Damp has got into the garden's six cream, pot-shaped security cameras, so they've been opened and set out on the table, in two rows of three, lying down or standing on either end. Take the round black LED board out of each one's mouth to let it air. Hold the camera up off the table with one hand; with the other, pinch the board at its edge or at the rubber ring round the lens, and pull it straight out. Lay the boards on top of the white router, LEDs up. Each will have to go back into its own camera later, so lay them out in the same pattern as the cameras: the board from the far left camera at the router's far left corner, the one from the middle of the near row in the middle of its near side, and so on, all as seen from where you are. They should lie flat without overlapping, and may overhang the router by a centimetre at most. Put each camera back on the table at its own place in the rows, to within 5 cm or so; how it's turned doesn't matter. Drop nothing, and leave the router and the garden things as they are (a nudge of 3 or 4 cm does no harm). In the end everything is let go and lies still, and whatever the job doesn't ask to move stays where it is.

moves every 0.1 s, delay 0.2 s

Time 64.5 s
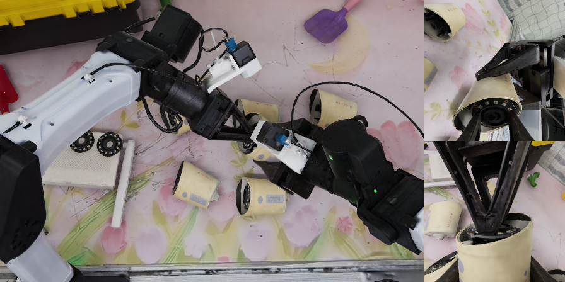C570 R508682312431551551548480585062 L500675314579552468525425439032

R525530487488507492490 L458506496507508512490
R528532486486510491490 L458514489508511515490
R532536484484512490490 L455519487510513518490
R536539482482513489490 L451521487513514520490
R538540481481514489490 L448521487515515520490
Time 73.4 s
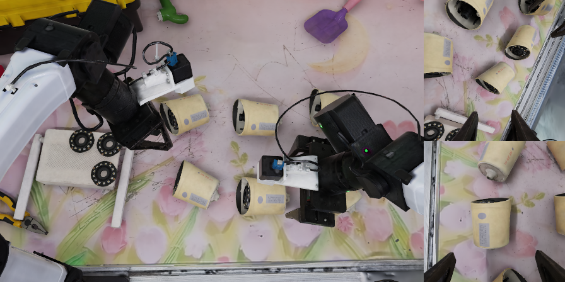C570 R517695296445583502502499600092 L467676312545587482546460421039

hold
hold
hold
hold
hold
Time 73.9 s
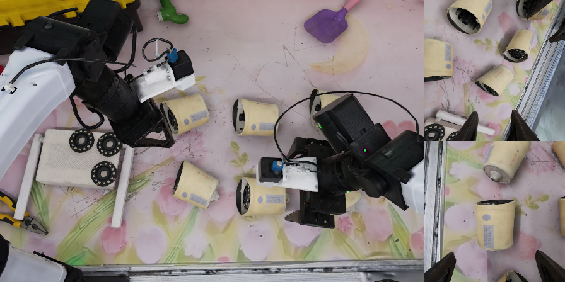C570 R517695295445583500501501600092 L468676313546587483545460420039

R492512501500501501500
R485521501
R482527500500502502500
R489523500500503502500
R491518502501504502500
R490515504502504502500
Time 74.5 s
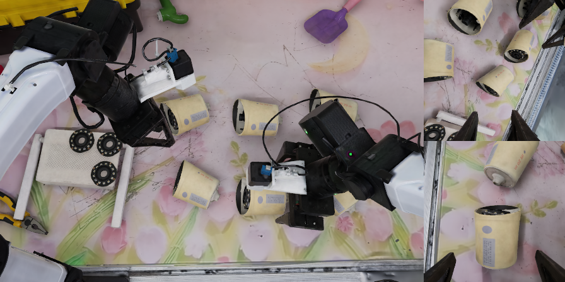C570 R513701294444583498499502600092 L468676313547587483545460420039

R490517502501503501500
R494517501500503499500
R497515502500504499500
R498513502501504499500
R498514501501503499500
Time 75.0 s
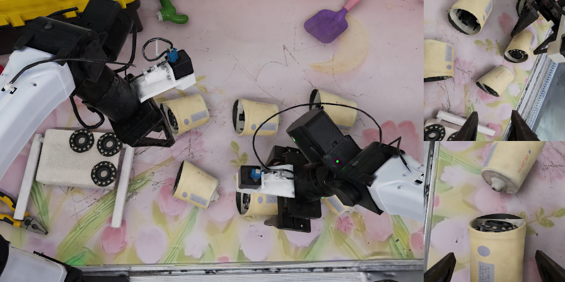C570 R508705295442581498500502600092 L468676313547587483545460420039

R499515500501503498500
R499515500500503498500
R501512500500503498500
R503509500500503498500
R504507500501503498500
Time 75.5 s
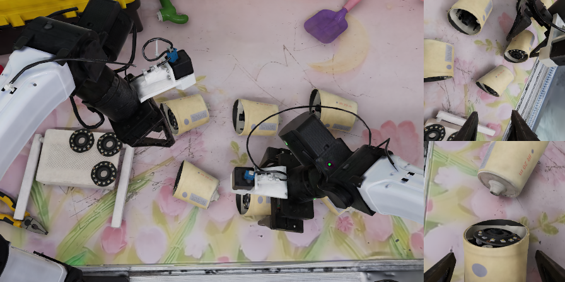C570 R506708295441581499500501600092 L468676313547587483545460420039

R505507500501503498500
R505507500500503498500
R505507499500503498500
R504506499
R503504500
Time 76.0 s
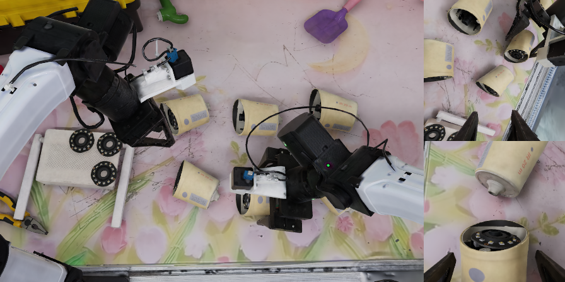C570 R506709295442581500501501600092 L468676313547587483545460420039

hold
hold
hold
hold
hold
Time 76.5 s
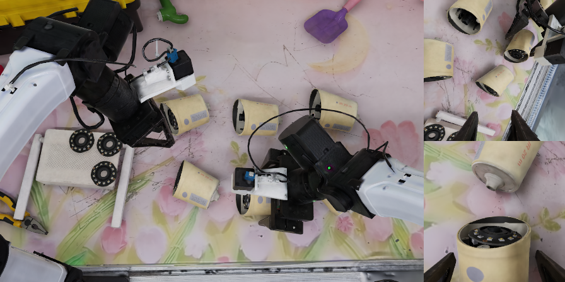C570 R507710296443582501503500600092 L468676313546587483545460420039

R500500499500500500460
R500500499500500500460
R500500499500500500460
R500500499500500500460
R500499499500500500460
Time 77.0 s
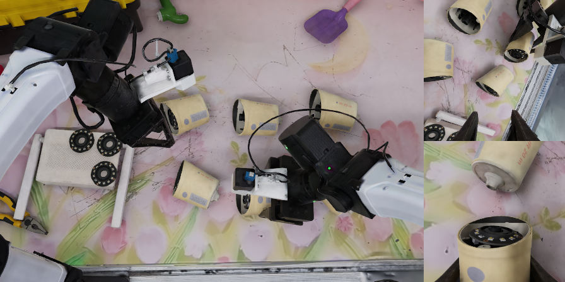C570 R507710295443582501503501600062 L468676313546587483545460420039

R500499500500500500460
R499485501500499501490 L501499500498495497500
R497470502500499502490 L503498500495490495500
R496462503 L504497500494489493500
R487453511502498508490 L505494502494486491500
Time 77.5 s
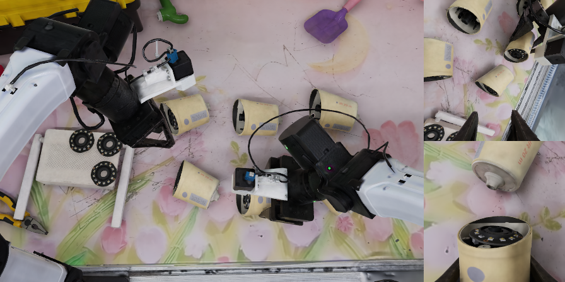C570 R508709295444583500503502600062 L468677312547586482547458422039

R481452516502498512490 L506493503494484490500
R482458514500497513490 L507493502494485490500
R478459518500496516490 L508492503494484489500
R474459522501496518490 L509492504493483488500
R476464520501495517490 L507493504494485490500
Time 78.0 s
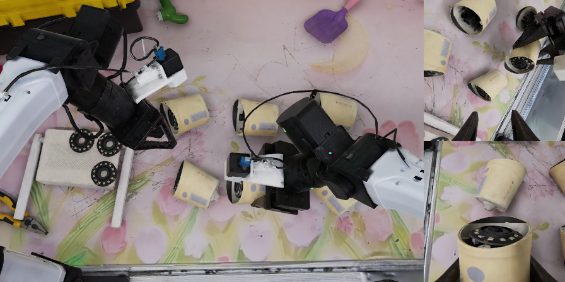C570 R502696299436577501502501600062 L469677312557581484556448436039

R473474521502495518490 L508492505494485490500
R474481521502495518490 L508492505494485490500
R473484523503495519490 L507492505494485490500
R478482520504496516490 L505492505496489492500
R479479520504497515490 L505492506498491492500
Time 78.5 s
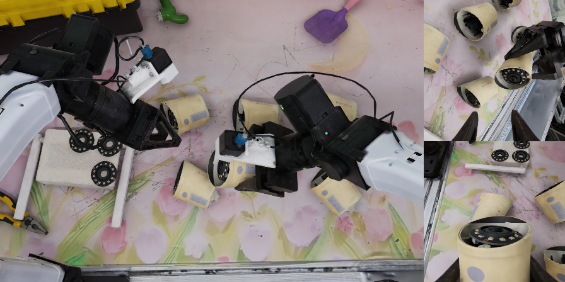C570 R495692304425567497498503600062 L471676311567574488561437453039

R481479519504497515490 L505493506498492493500
R482482519504497514490 L504494504498493493500
R485485517503498512490 L504494504498493494500
R485485516503498512490 L504494504499494494500
R486484516503498511490 L503494504499494495500
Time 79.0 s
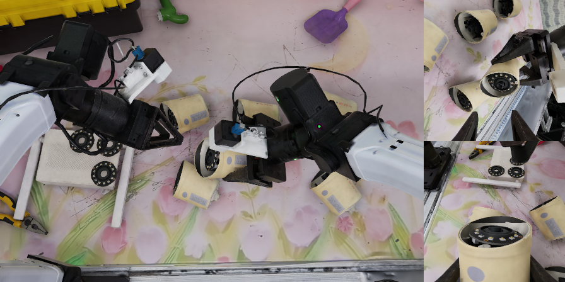C570 R490692308419558496496501600062 L472676311571570491562431462039

R486485517503498511490 L503493505500494495500
R487484516504498511490 L503493505500495495500
R490484514504499509490 L502494505500496495500
R492484512503499508490 L502495505501498496500
R494484511503499507490 L501495504501499497500
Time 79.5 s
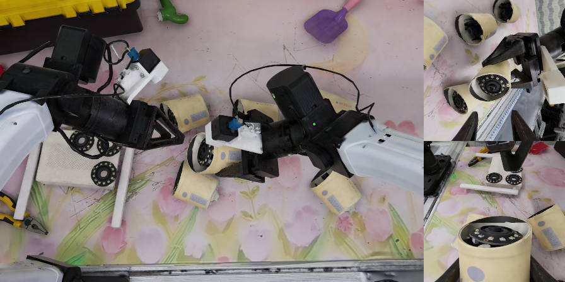C570 R487692310415553495495500600062 L472675311574567494562429467039

R495486510502499506490 L502495503501499497500
R496487509502499505490 L502496503
R496488509502499505490 L501496503
R496489508502499504490 L500497502
R497492505502499503490
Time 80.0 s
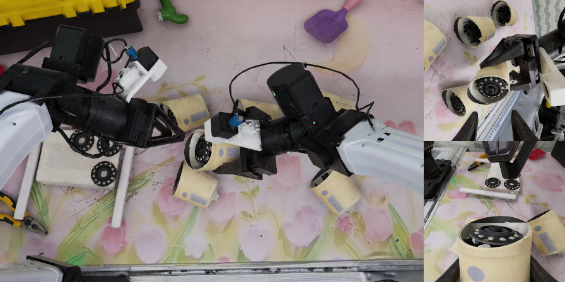C570 R486690312414550496494499600062 L473675312576565495561427468039

R499496502
R500500500
hold
hold
hold
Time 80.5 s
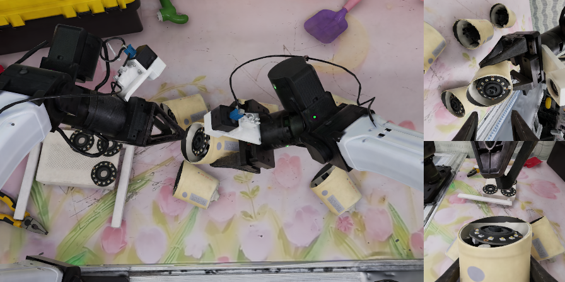C570 R485688313412548495494498600062 L473674312576565496560427468039

L506507500501499499500
L510512500502498498500
L513515499502498498500
L513509502503498498500
L513505505503499498500
L511504506503499499500
L511505504
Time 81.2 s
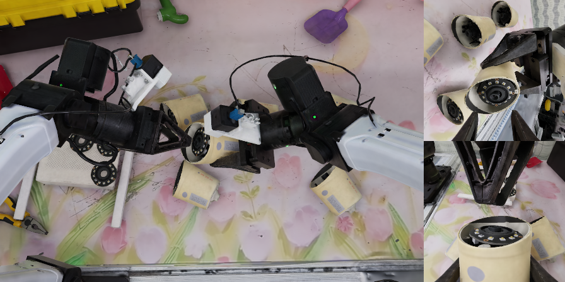C570 R485688313412548495494498600062 L475679312578563498560426469039

L510507502
L509508502
L507509503
L506509503
L505509502
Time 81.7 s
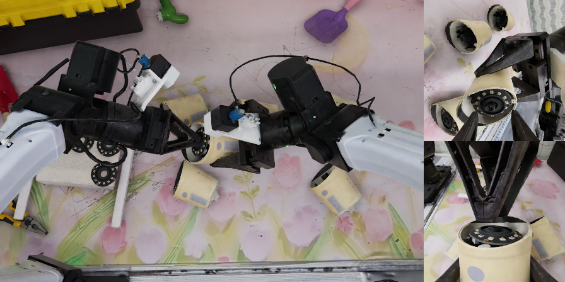C570 R485688313412548495494498600062 L479679312579562499558425468039

L503509502
L502509502
L501508502500499503500
L500509502499499503500
L500509501499499503500
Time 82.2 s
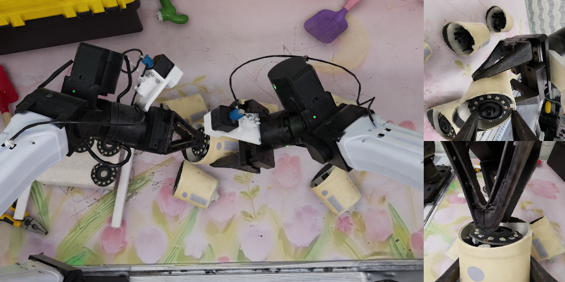C570 R485688313412548495493497600062 L480679312579561500557425467039

L500507501
L500506501
L500503501
hold
hold
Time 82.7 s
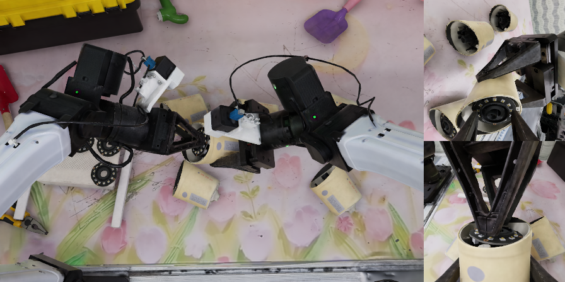C570 R485688313412548496494497600062 L480681312578563500560426468039

hold
hold
L503500499
L505501499
L505502499
L503501500
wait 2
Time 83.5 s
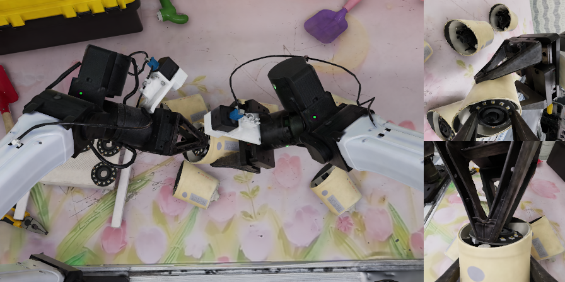C570 R486688313412548496494497600062 L481682312578563500560426468039

hold
L500501501500500500461
L500501500501501500461
L501499500500501499469
L501499500500501499469
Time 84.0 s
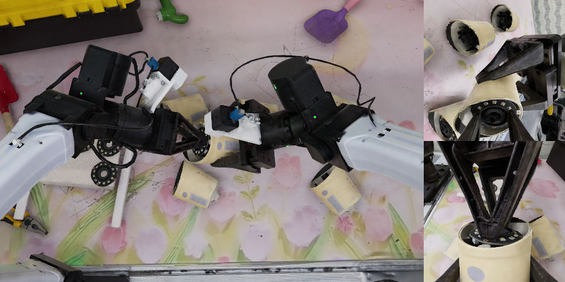C570 R486689313412548496494497600062 L481682312577564500560427469032

L501499500500501499469
R501499499 L496495500
R502500500 L492492500
R503502499 L486487499
R505503499 L481482499
R509507498 L475478499
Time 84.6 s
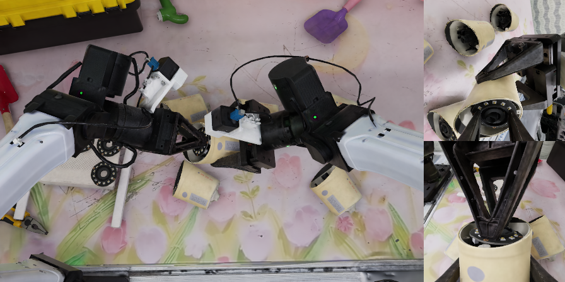C570 R485688313412547496493496600062 L481682312578562499559426468032

R513513498497501497490 L470476500
R518514493496504493490 L461483498500497508490
R516508489497505491490 L458488493500498512490
R515504487498505490490 L460494491499498514490
R517499487499507489490 L458504490498496518490
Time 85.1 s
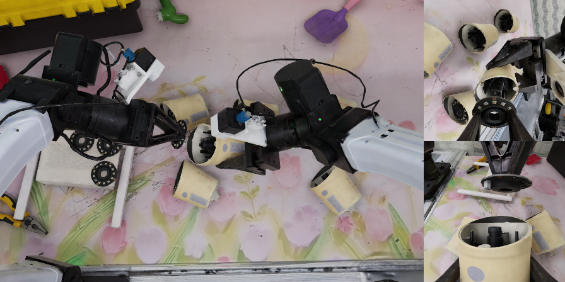C570 R489692312413550496495499600062 L470677314576565500563428471032

R517499484499508487490 L457511490497495521490
R514501484499507488490 L464509491498496518490
R516503484498508487490 L462510492498495520490
R518505484497509486490 L458512492498495522490
R517504486497508488490 L464509493498495519490
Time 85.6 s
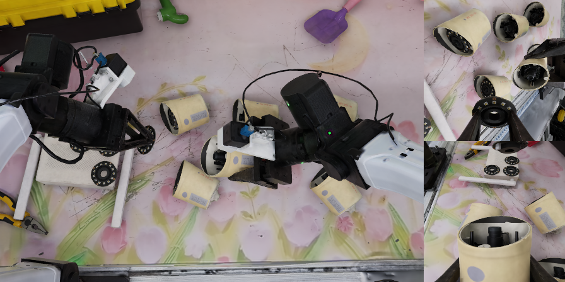C570 R494692307420560502502499600062 L457681312561579502577441477032

R517503485497508487490 L460512492498495521490
R519504484497509486490 L458514491497494522490
R517504485497508488490 L463512491497495519490
R519506484497508487490 L460514489496494521490
R521507484497509486490 L456516489496493523490
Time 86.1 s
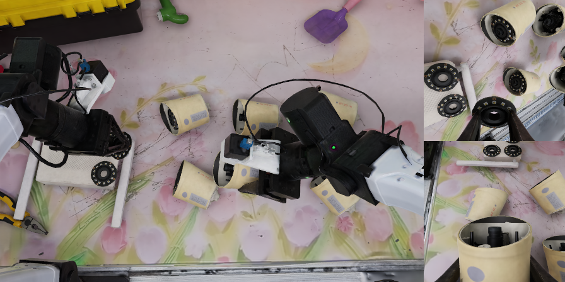C570 R499693302430571506509500600062 L444687312541591504590460484032

R518507485498508488490 L462513489496494520490
R517516487498508489490 L459514490496493521490
R515525490499507491490 L458514492497493521490
R513526492499506492490 L461513492497493519490
R507521497500505495490 L468516493497494516490
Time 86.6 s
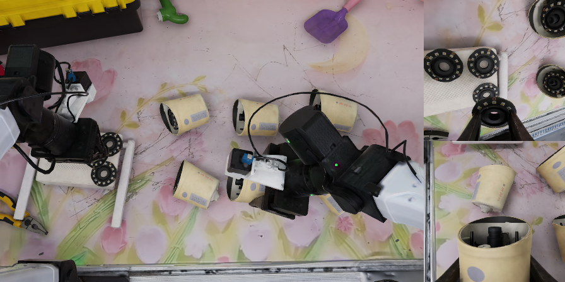C570 R505698296440580509516501599062 L432693310520598502598481490032

R501515502501504498490 L477517495498495512490
R499514503502503499490 L481519495498496510490
R499513502 L484516496498496508490
R499510502 L485512498499496507490
R498507502 L487510499499496506490
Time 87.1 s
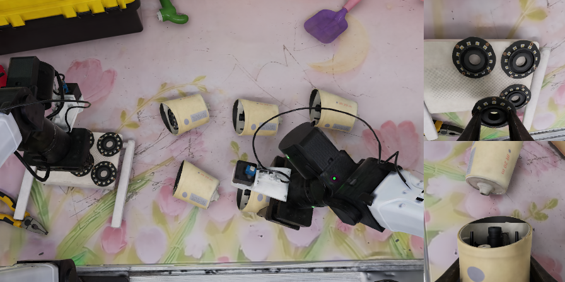C570 R507706295444583510519501598062 L425700308507600500599493493032

R498506502 L488509498499496506490
R499506502 L488509496499496505490
R499507501 L489508496499496505490
R500507500 L489508496498496505490
R500505500 L490505496498496504490
